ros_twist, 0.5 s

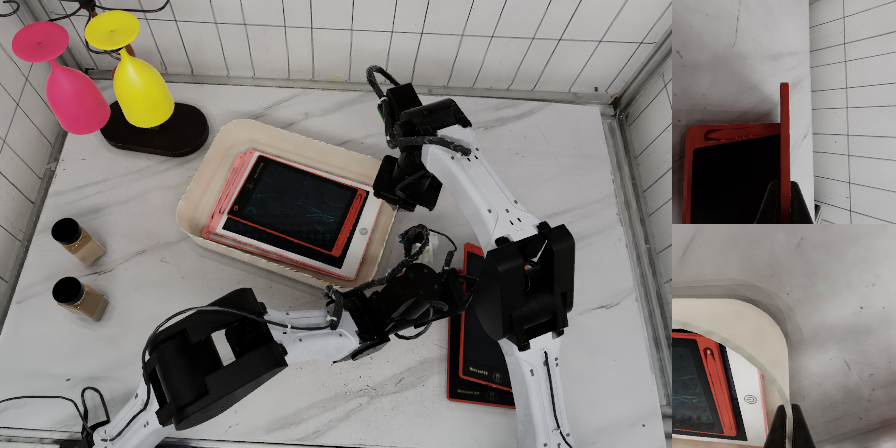R 438 -101 72, 1 8 -100, -30 -95 -8, 3. L 297 -219 71, 43 -81 -39, -2 -45 89, 5. Camera 14 -3 877, 43 1 -90, 5 -100 1

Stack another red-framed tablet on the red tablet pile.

right_twist: {linear: {x: 0.000, y: 0.000, z: 0.000}, angular: {x: 0.00, y: 0.00, z: 0.00}}
right_gripper: {position: 0.000}
left_twist: {linear: {x: -0.004, y: 0.005, z: -0.032}, angular: {x: 0.26, y: -0.02, z: 0.01}}
left_gripper: {position: 0.028}
